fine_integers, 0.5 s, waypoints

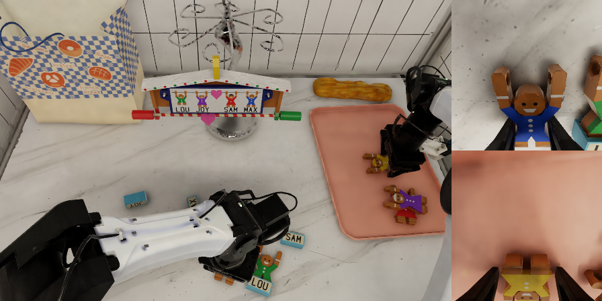R 434 -412 17, 0 1 -100, -100 4 0, 62. L 183 -8 14, 0 1 -100, -35 -94 -1, 33. Camera 4 5 714, 56 -1 -83, -1 -100 1
43357,-41169,1668,-21640,22589,122,6237,18328,-819,1436,-30768,5595,69,3320

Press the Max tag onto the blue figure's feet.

43181,-41059,4944,-21643,22580,122,6392,18425,-238,4035,-30766,5485,-41,0
